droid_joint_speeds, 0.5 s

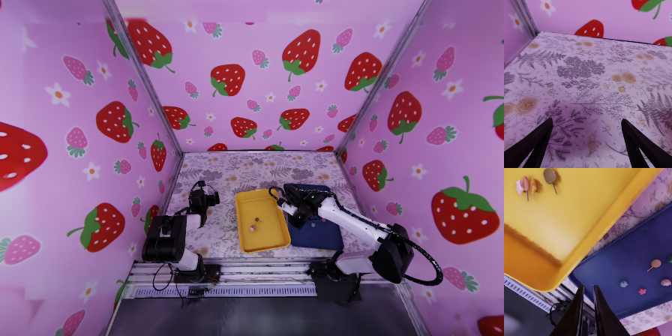R joints 40 80 61 -65 -3 -10, 190 -142 116, 5 10 -99, 75 -66 -3, 15. L joints 0 89 24 34 -1 -4, 383 305 64, 86 1 -51, 5 -100 7, 93. Camera -105 60 889, 63 0 -78, -1 -100 0

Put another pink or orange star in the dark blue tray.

[0.61, 0.69, 0.48, 0.22, 0.10, 0.62, 0.84, 0.00, 0.00, 0.00, 0.00, 0.00, 0.00, 0.00]
